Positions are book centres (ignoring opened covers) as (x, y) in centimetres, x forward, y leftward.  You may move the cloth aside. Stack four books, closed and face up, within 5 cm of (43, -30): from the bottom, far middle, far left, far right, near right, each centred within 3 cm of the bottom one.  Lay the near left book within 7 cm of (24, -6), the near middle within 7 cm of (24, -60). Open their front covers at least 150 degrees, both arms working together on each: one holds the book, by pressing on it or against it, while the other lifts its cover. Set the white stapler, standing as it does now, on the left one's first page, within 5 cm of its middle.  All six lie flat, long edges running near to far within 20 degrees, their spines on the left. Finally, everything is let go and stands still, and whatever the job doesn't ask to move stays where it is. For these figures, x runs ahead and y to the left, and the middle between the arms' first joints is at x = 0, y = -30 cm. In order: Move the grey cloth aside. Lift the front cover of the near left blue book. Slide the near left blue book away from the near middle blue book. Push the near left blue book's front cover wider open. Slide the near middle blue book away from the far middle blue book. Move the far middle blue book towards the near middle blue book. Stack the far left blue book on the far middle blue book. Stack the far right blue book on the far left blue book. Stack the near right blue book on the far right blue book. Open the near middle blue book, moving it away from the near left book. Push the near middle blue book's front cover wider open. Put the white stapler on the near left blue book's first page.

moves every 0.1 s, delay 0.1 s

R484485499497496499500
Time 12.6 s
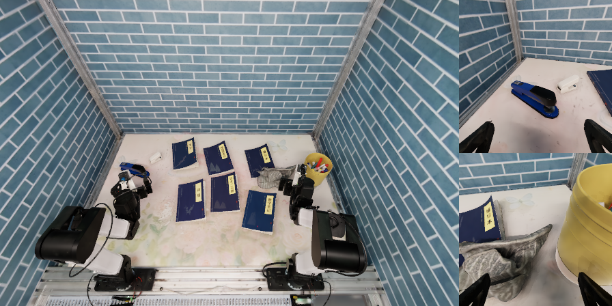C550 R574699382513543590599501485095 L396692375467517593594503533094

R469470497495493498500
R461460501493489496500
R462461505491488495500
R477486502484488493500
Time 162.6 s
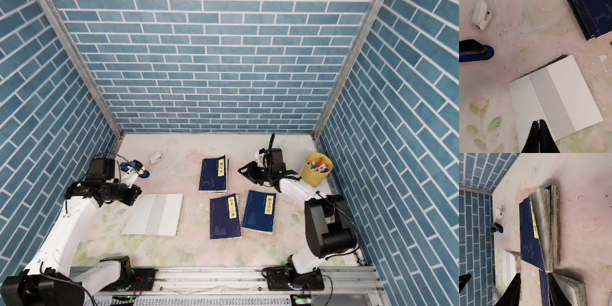C550 R514685382431556546562578498029 L415680352522585548591500458000

R498492484495495501500
R498501485494496500500
R497497489496496501500
R497495491497496501500
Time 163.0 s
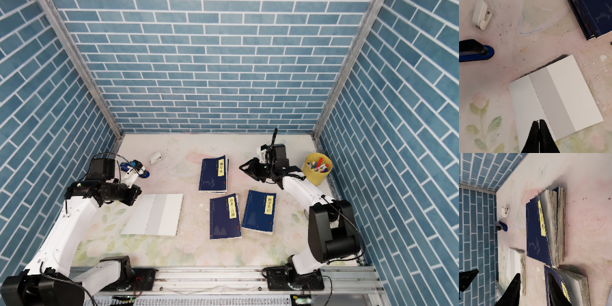C550 R514682381431557544563578498029 L415680352522585548591500458000

R497494493499497501500
R498493496
R499494498
R499494500
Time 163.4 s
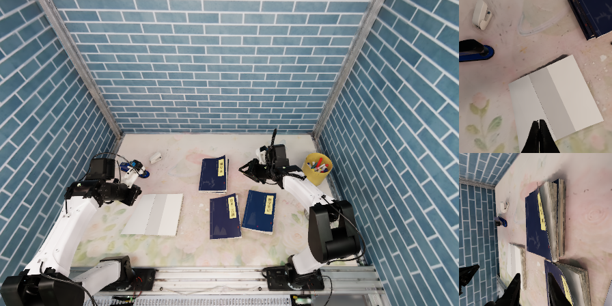C550 R514682379429558541562578497029 L415680352522585548591500458000

R499495501
R500497501
hold
hold
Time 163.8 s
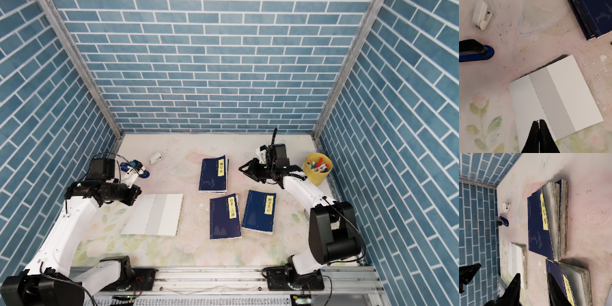C550 R514681379429557541562578498029 L415680352522585548591500458000

hold
hold
R511504492499501500521
R522508482498503500521
R532513473497504499511
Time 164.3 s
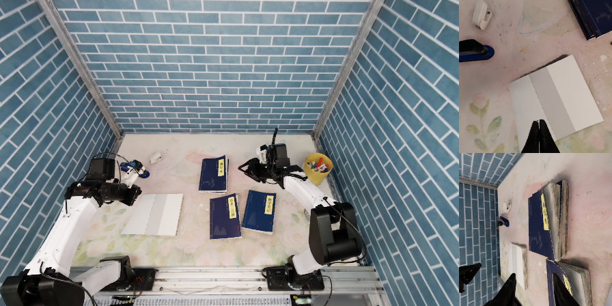C550 R515680378429556542562579499044 L415680352522585548591500458000

R524515476496503499500
R522517475495502499500
R524520472495501499500
R530523465494502499500
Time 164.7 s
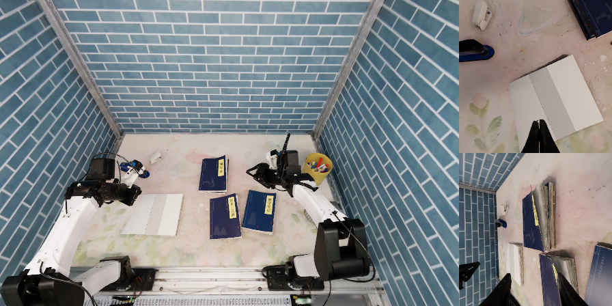C550 R524681372431556546562578497049 L415680352522585548591500458000

R523519473494501499500
R520518473494501500500
R522520471494500500500
R528523464493501500500
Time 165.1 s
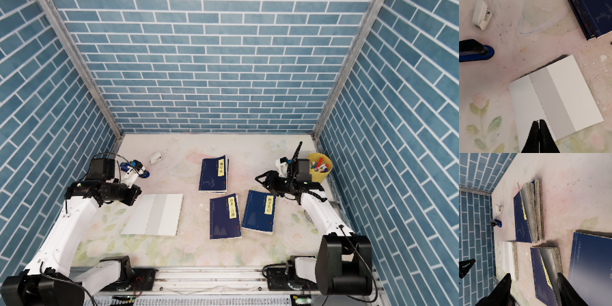C550 R533683365434558548563578493049 L415680352522585548591500458000

R521519471494501500500
R517522470494500501500
R518527469493500501500
R521529467492501501500
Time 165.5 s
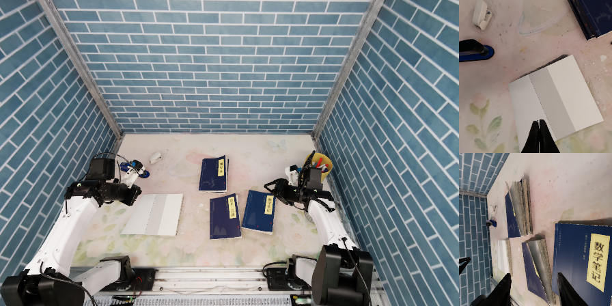C550 R542686359437559550563577490050 L415680352522585548591500458000

R519535469493500501500
R513540472495498502500
R509543474495497502500
R503532481496497503500
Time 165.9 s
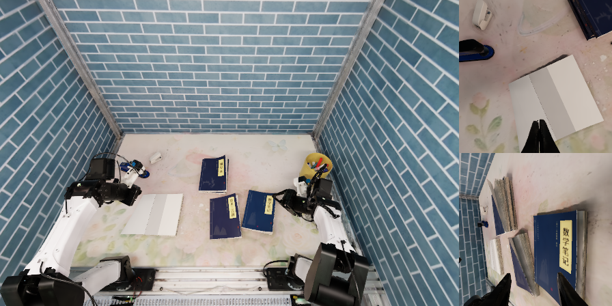C550 R550695351439561550563576484050 L415680352522585548591500458000

R500527487498497502500
R499525491499497502500
R500527491498498502500
R500526491497499503500
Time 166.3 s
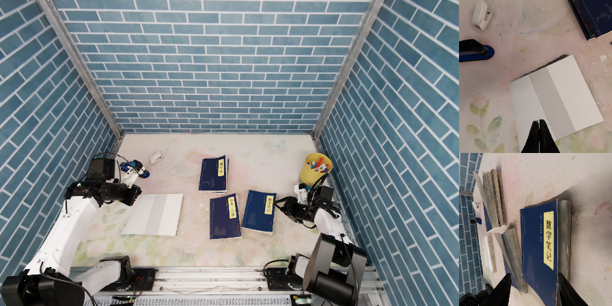C550 R551702348438562549564575485050 L415680352522585548591500458000

R499521492498499503500
R498518492498499503500
R498517492498499503500
R498516492497499503500
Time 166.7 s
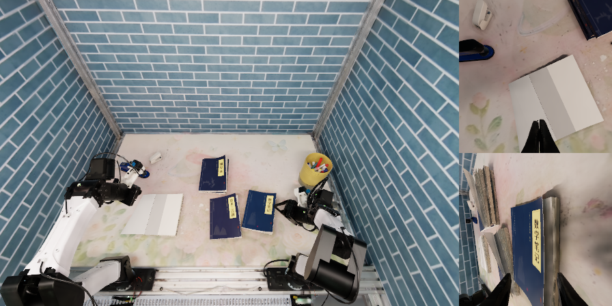C550 R553707348438562548564575485050 L415680352522585548591500458000

R497517491497500503500
R497517491497500503500
R496514490497500504500
R496511492496500504500
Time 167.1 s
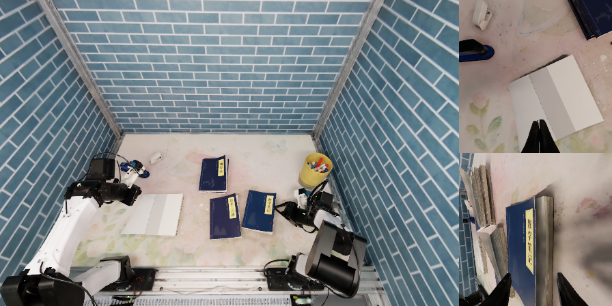C550 R553710348439562549565575486050 L415680352522585548591500458000

R495508492496499504500
R494508491496499504500
R494508491496499504500
R494507492496500504500
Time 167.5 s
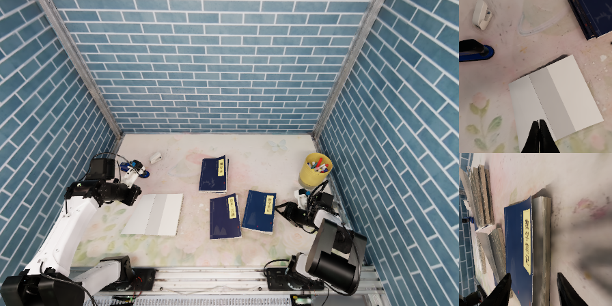C550 R554711348439562549565575486050 L415680352522585548591500458000

R495507492496500504500
R496504494497500503500
R498502497
R499501498
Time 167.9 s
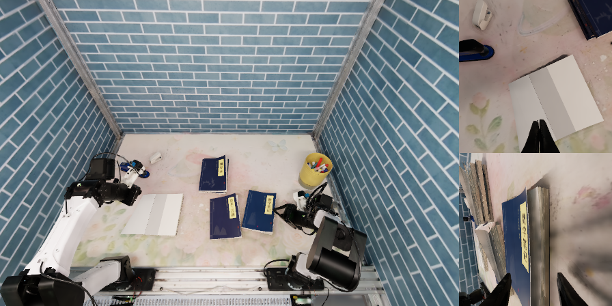C550 R552712346437562547563576484050 L415680352522585548591500458000

hold
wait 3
R495502503
R490503506500499500500
R488503506
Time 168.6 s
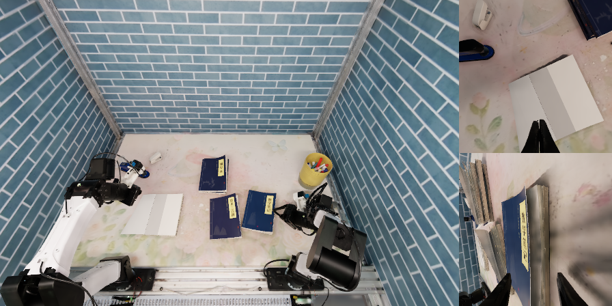C550 R552713346436561547562577484050 L415680352522585548591500458000

R488501508
R492499508
R493497509501502498500
R494495510502502497500
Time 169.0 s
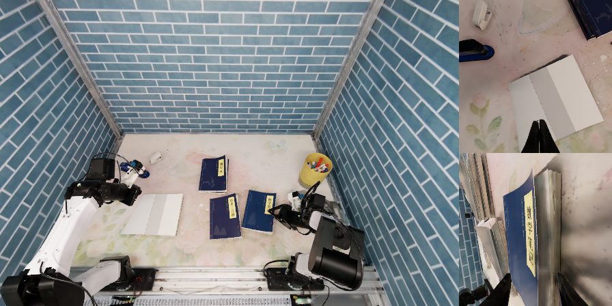C550 R547714346434560544560578484050 L415680352522585548591500458000

R493494509502502497500
R493492508501502497500
R493492508501502497500
R494488508501502498500
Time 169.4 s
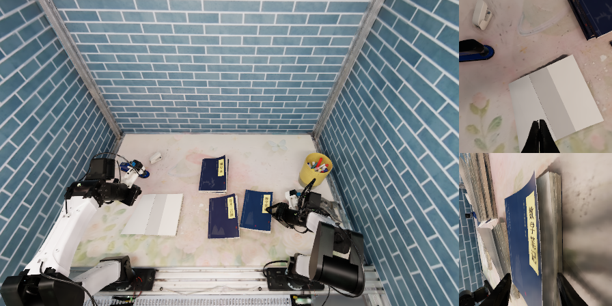C550 R544712347434561544561578484050 L415680352522585548591500458000

R496485508502502498500
R497480508502503498500
R497476508501503497500
R493472510500502495500
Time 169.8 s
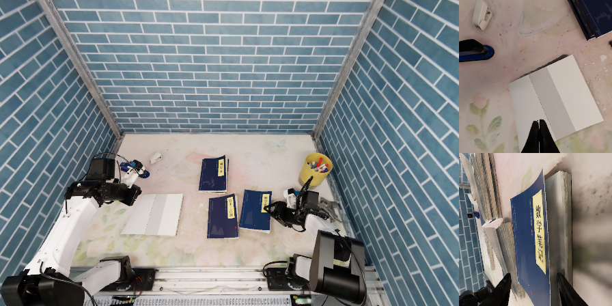C550 R542709347434561545561578484050 L415680352522585548591500458000

R489470511499502492500
R486471511499502489500
R486473510498504488500
R487478510498506489500
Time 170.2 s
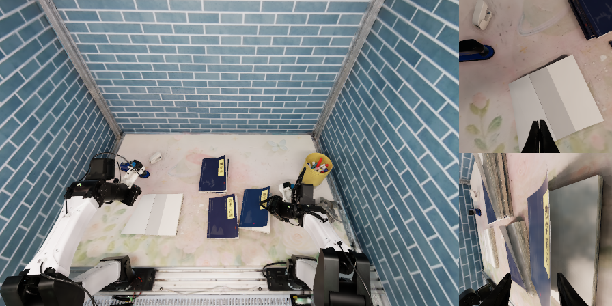C550 R536701348436565542566574487050 L415680352522585548591500458000

R489482511498507490500
R493487511499507493500
R496488512501507495500
R498489513502506496500
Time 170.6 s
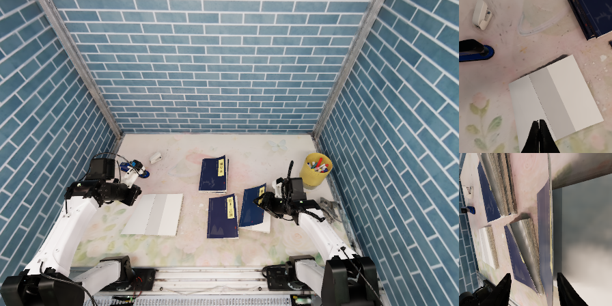C550 R531697349441571539571568484050 L415680352522585548591500458000

R500490512503505497500
R501489512504504498500
R502490512504504498500
R502489512505504498500
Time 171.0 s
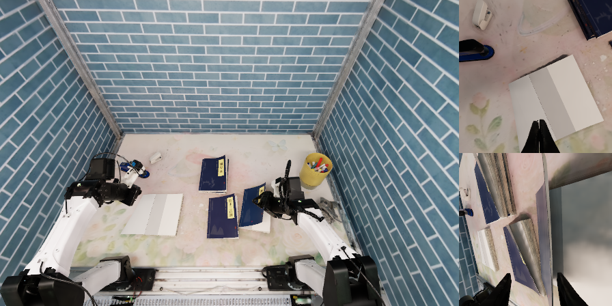C550 R530697349443572539572567481050 L415680352522585548591500458000

R502489512505503498500
R502489511505503498500
R501490511505502498500
R501492508504502499500
